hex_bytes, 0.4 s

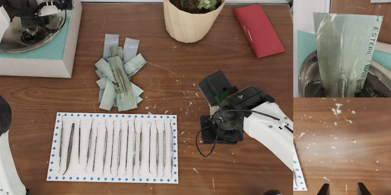R 195 762 208, 0 100 -1, 100 0 -2, 35. L -286 670 567, 20 81 56, 9 55 -83, 43. Camera 850, 1 92 40, 100 -1 0

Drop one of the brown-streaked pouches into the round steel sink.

8008008008008008009D45A57CB7DD84C90F69BFFF
